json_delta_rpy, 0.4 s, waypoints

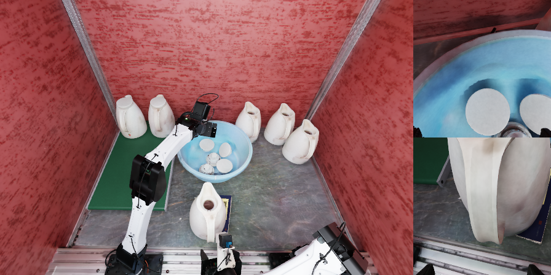R 13 20 170, 77 27 -58, 20 -96 -19, 67. L 536 50 200, 67 -19 -72, -24 -97 3, 89. Camera -125 66 867, 67 -3 -74, -2 -100 3

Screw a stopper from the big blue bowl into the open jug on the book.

{"right": {"position": {"x": 0.0, "y": 0.1, "z": 0.2}, "rotation": {"roll": 0.1, "pitch": 0.0, "yaw": 0.0}, "grip": 0.75}, "left": {"position": {"x": -6.2, "y": -7.0, "z": -40.4}, "rotation": {"roll": 2.2, "pitch": 5.3, "yaw": 0.0}, "grip": 1.00}}
